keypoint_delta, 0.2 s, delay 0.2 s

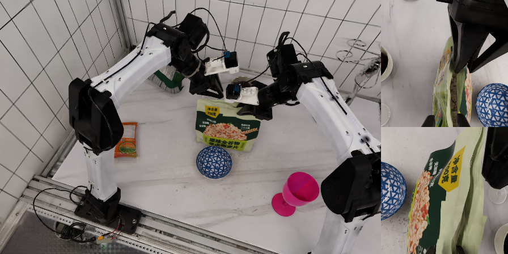R 157 603 459, -53 82 22, 4 -23 97, 17. L 87 561 494, 69 72 -9, -10 -3 -99, 20. Camera 808, 1 84 55, 100 -1 0

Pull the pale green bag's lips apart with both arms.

R500528509506502497505511471 L500501500500501506499501497
